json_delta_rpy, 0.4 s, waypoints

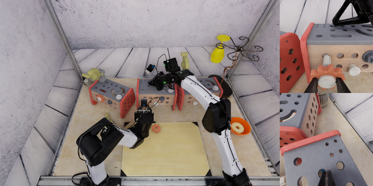R 517 53 182, 33 71 -62, 91 -42 0, 0. L 381 88 132, 98 -5 -17, -5 -100 1, 26. Camera -125 94 848, 65 2 -76, 1 -100 -2

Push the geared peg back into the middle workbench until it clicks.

{"right": {"position": {"x": -0.1, "y": -0.3, "z": 2.8}, "rotation": {"roll": 0.6, "pitch": -0.2, "yaw": -0.5}}, "left": {"position": {"x": 4.1, "y": 3.0, "z": -4.4}, "rotation": {"roll": 0.7, "pitch": 0.5, "yaw": 0.2}, "grip": 0.10}}
